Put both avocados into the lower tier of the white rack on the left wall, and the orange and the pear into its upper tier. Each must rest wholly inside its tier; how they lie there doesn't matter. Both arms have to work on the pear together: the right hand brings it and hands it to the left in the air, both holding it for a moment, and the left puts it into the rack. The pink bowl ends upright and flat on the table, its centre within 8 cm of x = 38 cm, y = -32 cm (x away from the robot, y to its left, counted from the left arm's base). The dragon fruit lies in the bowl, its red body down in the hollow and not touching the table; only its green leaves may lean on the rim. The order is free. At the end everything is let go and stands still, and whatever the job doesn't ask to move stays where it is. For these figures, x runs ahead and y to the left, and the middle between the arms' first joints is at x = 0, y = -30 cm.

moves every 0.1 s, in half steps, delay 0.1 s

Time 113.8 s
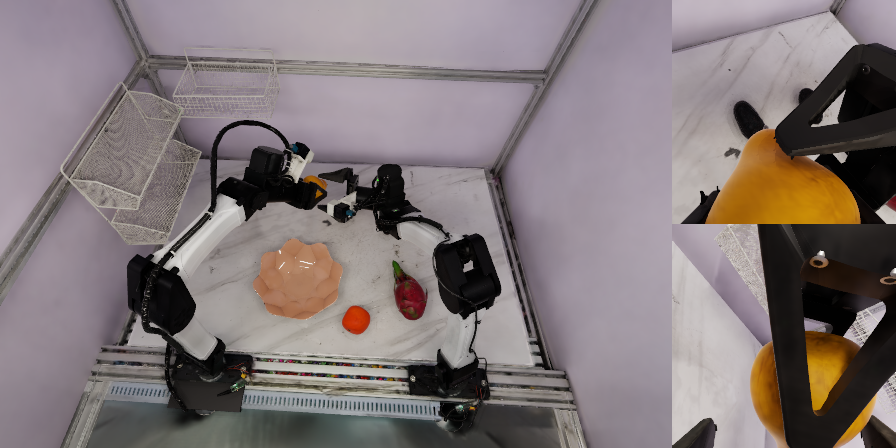C556 R493684396404510526504413549084 L485676397563558552575471441065

R633454448465542509500 L339476514490424507500
R622448445461552513500 L339508522480418507500
R623456453455560515500 L336518528478412506500
R629472461449568518500 L329508526482410503500
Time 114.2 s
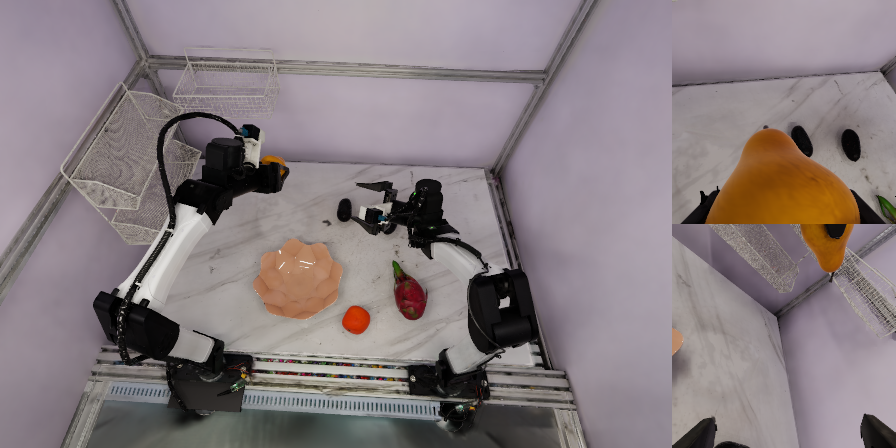C556 R515682388411515544518425563084 L461663400540553575591473470065

R636482466447574520500 L327496523488408501500
R636488462445574522505 L327488521494408498500
R635492460448574524505 L327488519496408498500
R637496458448576528500 L329494518498408498500
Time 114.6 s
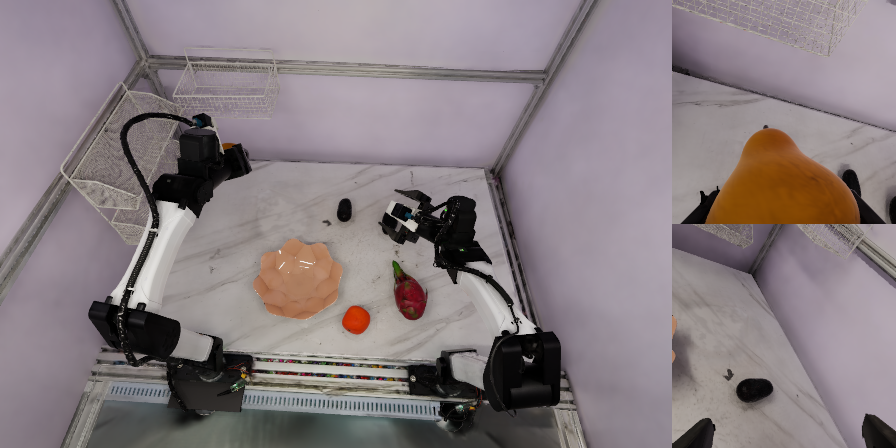C556 R536679382431523568548445568087 L435656405505551586595471512065

R637502454448576530500 L331500522498410498500
R637504452450578532500 L349516523494418498500
R635504450454578533500 L365524522494428498500
R631494448460576535500 L397530515492444499500
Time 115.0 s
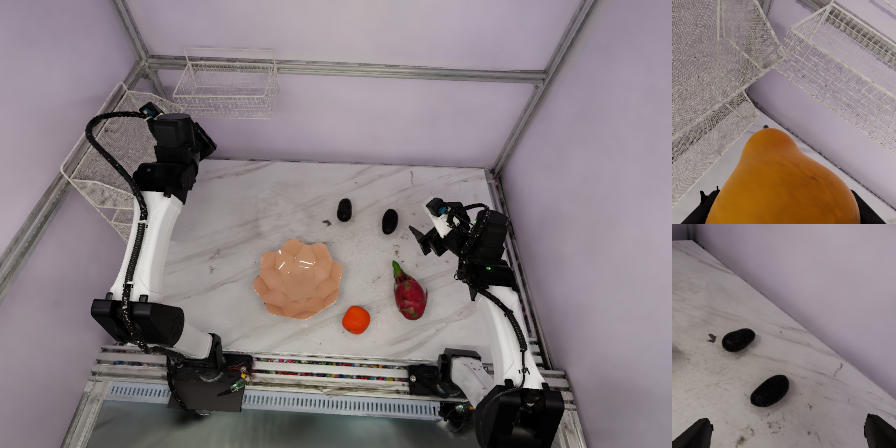C556 R558680375458536583579470553088 L411647408469544584581465548065

R629480449468576532500 L419532510490456499500
R613470452476568530500 L450538506488472501500
R597470457482560525500 L472544504484482501500
R572472465489546519500 L484550505482490501500
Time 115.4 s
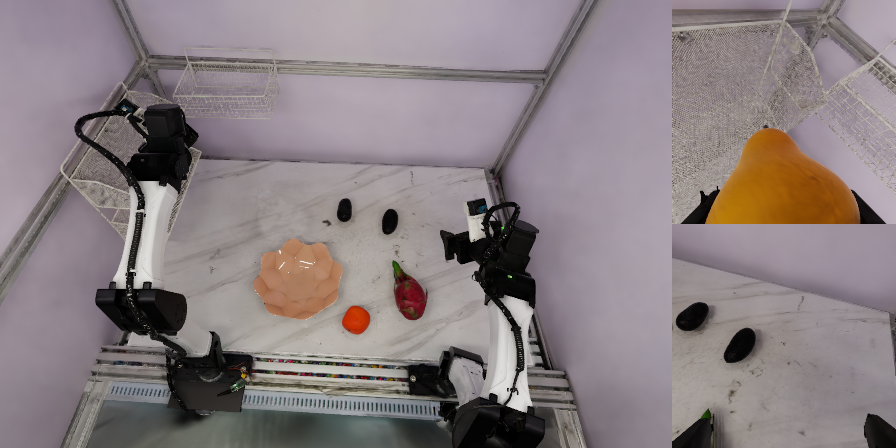C556 R579682368485549586597492522088 L400644409453541578569462561065

R552472472495534512500 L488552507482492501500
R529470484502520506500 L491552509480494501500
R515464491506512502500 L493552509480496501500
R506460498510506497500 L494548506482498499500
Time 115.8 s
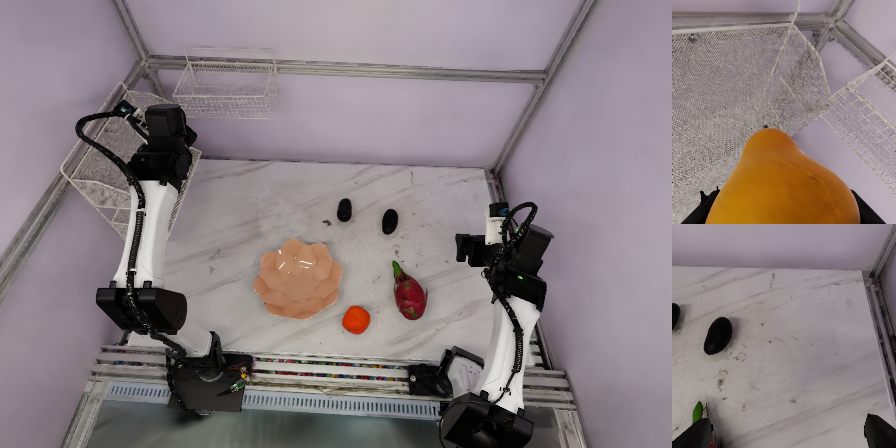C556 R587684364495556583600502505088 L399645409451542576567463564065

R506456502512504495500 L496532502488498501500
R506454504514502493500 L496514498
R504454504516502493500 L498506498
R504460504514500493500 L500506500
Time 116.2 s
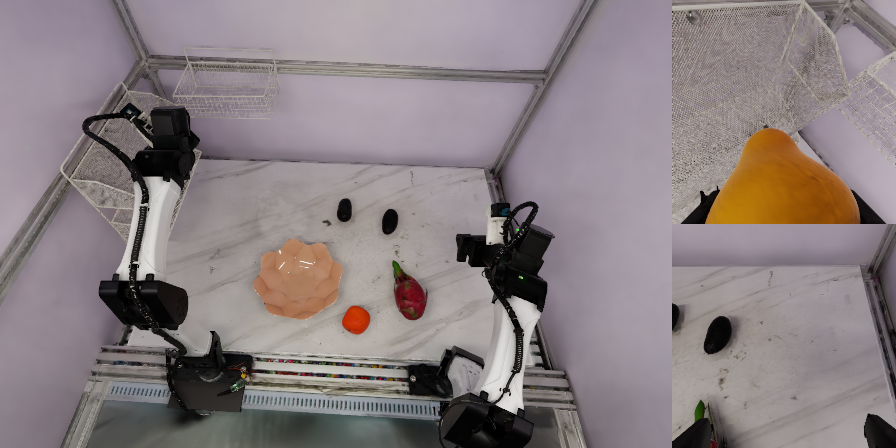C556 R587683364496556583600503503088 L398650410450547573567467566065

R504472502510500495500 L500504500
R504480504508500495500 L500504500
R500488504 L500504500
R498496502
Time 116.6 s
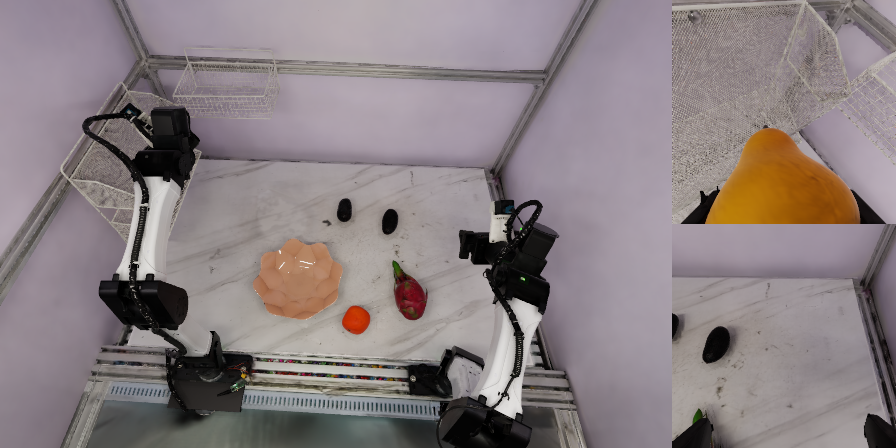C556 R588679364498553585600501502088 L398650410450547573567467567065

hold
hold
hold
R498504500
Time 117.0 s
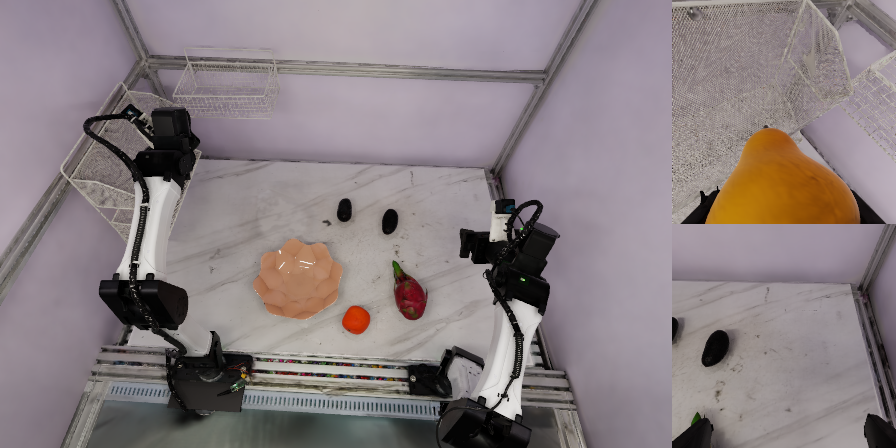C556 R588678364498551586600500502088 L398650410450547573567468567065

R500504498
R500504498
R500504500
R498504500
R500504500
R500504500
R500504500
R498504500
R498504500
R498504500
R500504498 L481496515
R500504498 L462494529
R500504498 L441490548
L438486563
R500504500 L441484568502508500500
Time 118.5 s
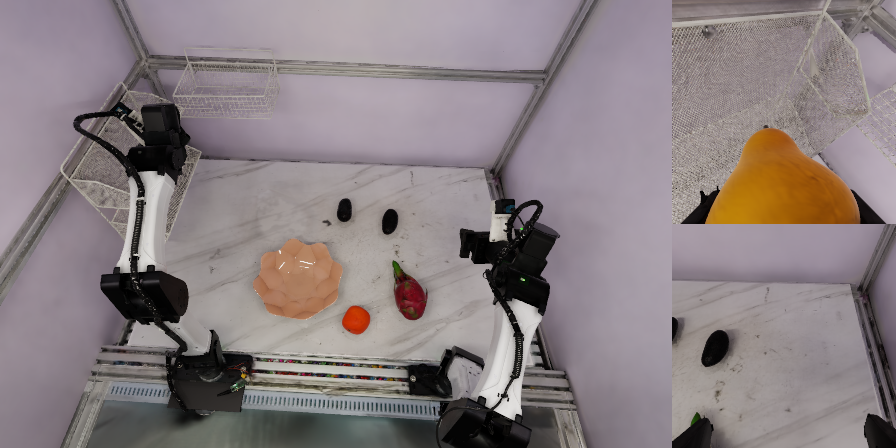C556 R588678364498551586600500502089 L390651413447548570564468570065

R498504500 L445484566502510500500
R498504500 L458494557500512496500
L469508546496512494500
L487528537491512491500
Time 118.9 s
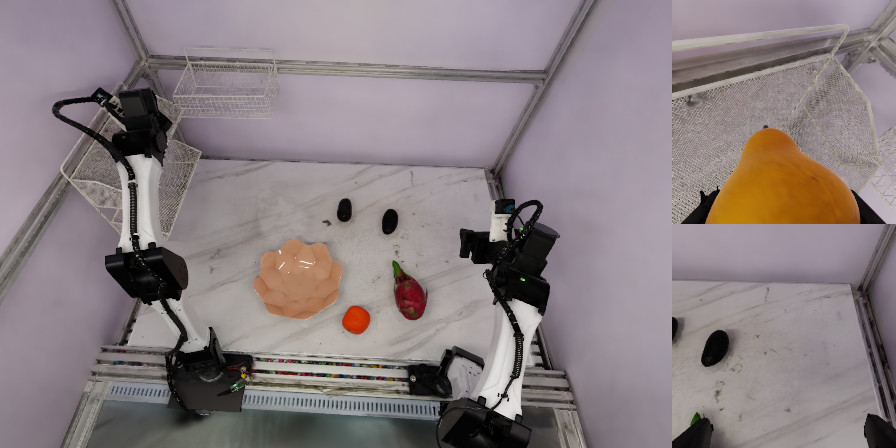C556 R588678364498551586600500502089 L378649423447546571563465569065

L496542530489510487500
L502552526487510485500
L502556524487508481500
L502552522489506481500
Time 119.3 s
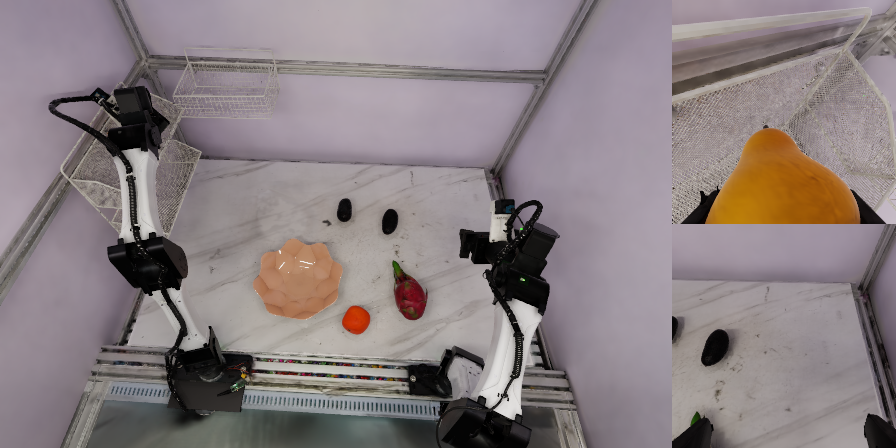C556 R588678364498551586600500502089 L375654427451552570563465570065

L501548520491504481500
L507534512493504486500
L509520507495504490500
L510508505498504494500
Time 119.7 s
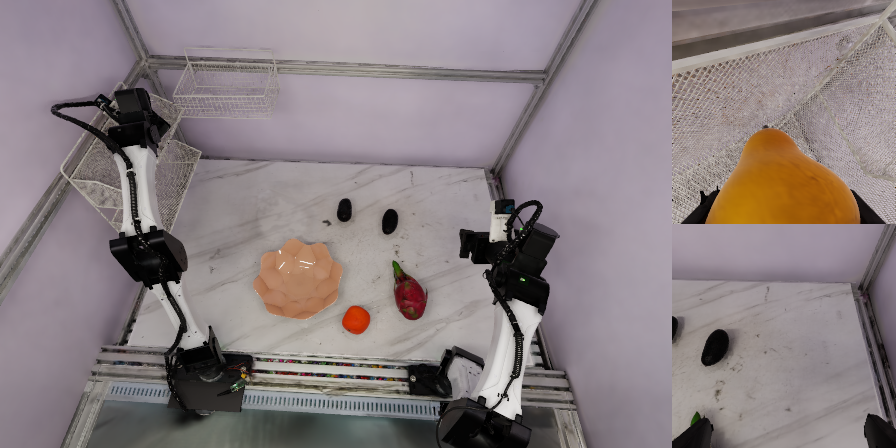C556 R588678364498551586600500502089 L374660429455558568561464571065

L508504505500504496500
L508504505
L509506507
L506506506
